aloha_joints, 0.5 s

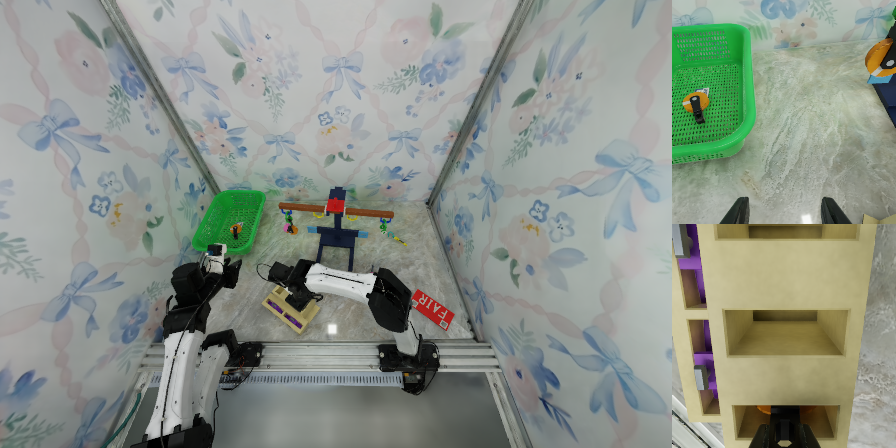R joints 68 112 93 -62 2 11, 162 67 101, 8 11 -99, 83 -56 0, 16. L joints 13 30 32 -29 20 10, 250 300 224, 89 -15 -42, -17 -99 0, 41. Camera -121 -56 898, 63 0 -78, 0 -100 0
[0.228, 0.519, 0.563, -0.503, 0.356, 0.173, 0.44, 1.182, 1.960, 1.616, -1.085, 0.041, 0.196, 0.17]

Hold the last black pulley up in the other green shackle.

[0.228, 0.519, 0.563, -0.503, 0.356, 0.173, 0.45, 1.178, 1.941, 1.709, -1.201, 0.036, 0.202, 0.00]
